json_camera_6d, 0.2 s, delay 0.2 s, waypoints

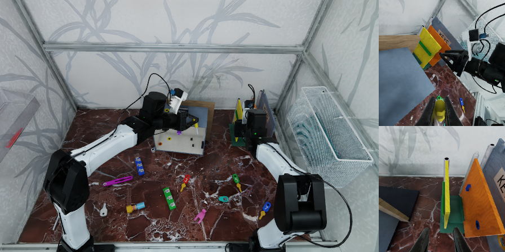R 228 -15 933, -1 -33 94, 100 -1 1, 27. L 20 -23 827, 86 -4 52, 52 11 -85, 12. Camera 902, 2 -65 -76
{"right": {"position": [0.228, -0.015, 0.933], "rotation": [-0.009, -0.945, -0.328, 1.000, -0.014, 0.010], "gripper": 0.027}, "left": {"position": [0.020, -0.023, 0.827], "rotation": [0.022, -0.993, -0.117, 0.517, 0.111, -0.848], "gripper": 0.012}}

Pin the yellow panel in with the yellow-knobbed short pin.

{"right": {"position": [0.235, -0.016, 0.936], "rotation": [-0.010, -0.942, -0.336, 1.000, -0.009, -0.003], "gripper": 0.028}, "left": {"position": [0.019, -0.023, 0.827], "rotation": [0.022, -0.994, -0.110, 0.524, 0.105, -0.845], "gripper": 0.000}}
